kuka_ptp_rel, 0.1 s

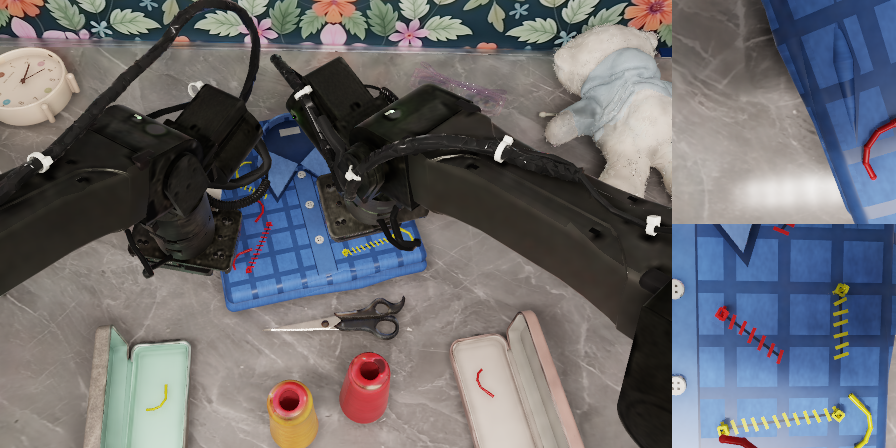R joints 40 115 98 -54 13 23, 379 -43 112, 37 2 -93, 24 -97 7, 2. L joints -29 104 80 -57 -9 -21, 334 148 88, 20 8 -98, -14 -98 -11, 14. Camera 1 -3 702, 52 -1 -85, 0 -100 1

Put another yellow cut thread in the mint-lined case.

R: PTP_REL {A1 1.22, A2 -3.80, A3 -4.75, A4 -1.56, A5 1.39, A6 3.89}
R: GRIP(0.0)
L: PTP_REL {A1 1.65, A2 5.41, A3 8.08, A4 -2.19, A5 1.74, A6 3.37}
L: GRIP(13.6)
